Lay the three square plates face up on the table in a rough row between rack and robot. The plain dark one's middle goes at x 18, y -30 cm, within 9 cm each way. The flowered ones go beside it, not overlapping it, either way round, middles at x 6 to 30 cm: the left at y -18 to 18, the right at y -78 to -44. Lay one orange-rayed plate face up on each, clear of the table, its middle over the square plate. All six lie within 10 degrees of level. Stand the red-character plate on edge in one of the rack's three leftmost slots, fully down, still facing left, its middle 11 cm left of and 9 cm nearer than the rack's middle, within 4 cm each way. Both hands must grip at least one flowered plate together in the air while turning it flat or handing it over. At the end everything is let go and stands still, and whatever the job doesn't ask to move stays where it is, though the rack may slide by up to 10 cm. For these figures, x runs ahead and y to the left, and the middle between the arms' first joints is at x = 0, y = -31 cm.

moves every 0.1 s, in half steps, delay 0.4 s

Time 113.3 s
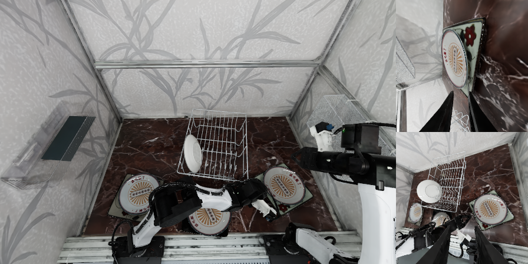C550 R582636332475576560595530502040 L569697326575556536452583472030

L482502499497502505500
L488498500
L493490500
L495486501
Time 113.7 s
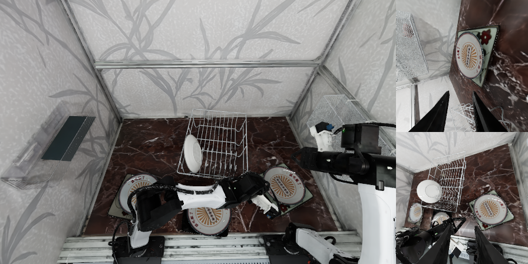C550 R582636332475576560595530502040 L566686325575555536452583472039

L495486501
L495486501
L497486501
L500490500
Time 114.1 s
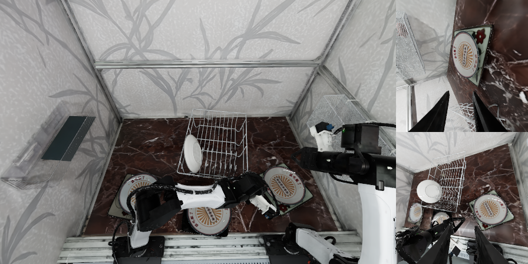C550 R582636332475576560595530502040 L565688325574557535450582471039

hold
hold
hold
hold
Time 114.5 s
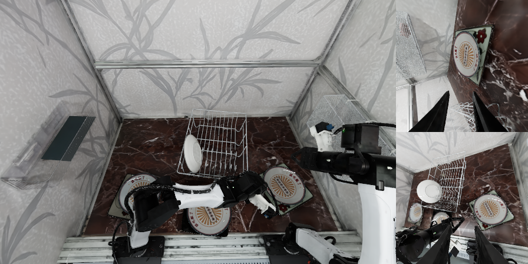C550 R582636332475576560595530502040 L564686325575557535451582471039

hold
hold
hold
hold
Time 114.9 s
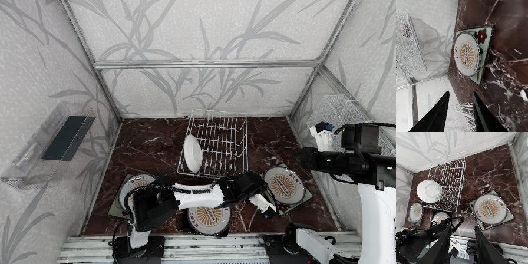C550 R582636332475576560595530502040 L564686325575556535451582472039

hold
hold
hold
hold
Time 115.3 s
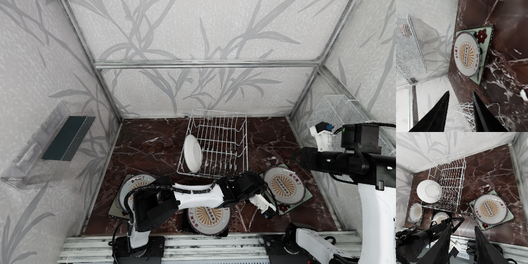C550 R582636332475576560595530502040 L564686325575557535451582472039

hold
hold
hold
hold
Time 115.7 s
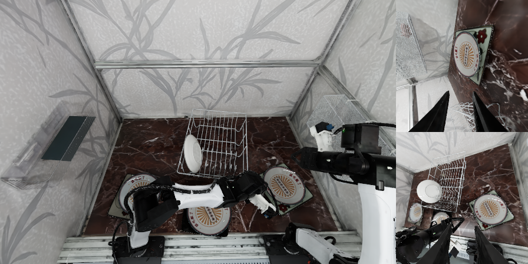C550 R582636332475576560595530502040 L564686325575557535451582472039

done
